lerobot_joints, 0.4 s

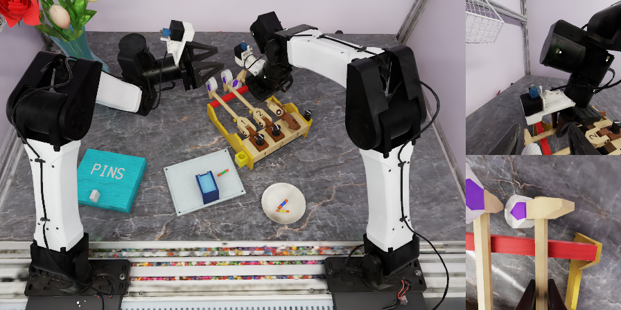R joints 25 125 101 -45 -2 -15, 454 -86 60, 28 18 -94, 63 -77 4, 10. L joints -15 126 69 64 60 -5, 462 28 178, 26 -96 6, -97 -26 0, 47. Camera -120 2 709, 51 -2 -86, -1 -100 1
{"right_j1.pos": 24.9, "right_j2.pos": 125.4, "right_j3.pos": 100.6, "right_j4.pos": -45.4, "right_j5.pos": -2.4, "right_j6.pos": -15.1, "right_grip.pos": 11, "left_j1.pos": -15.4, "left_j2.pos": 126.4, "left_j3.pos": 69.0, "left_j4.pos": 64.0, "left_j5.pos": 59.6, "left_j6.pos": -4.9, "left_grip.pos": 52}

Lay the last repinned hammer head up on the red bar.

{"right_j1.pos": 23.8, "right_j2.pos": 125.6, "right_j3.pos": 102.1, "right_j4.pos": -47.3, "right_j5.pos": -3.4, "right_j6.pos": -10.1, "right_grip.pos": 0, "left_j1.pos": -15.4, "left_j2.pos": 126.4, "left_j3.pos": 69.0, "left_j4.pos": 64.0, "left_j5.pos": 59.6, "left_j6.pos": -4.9, "left_grip.pos": 53}
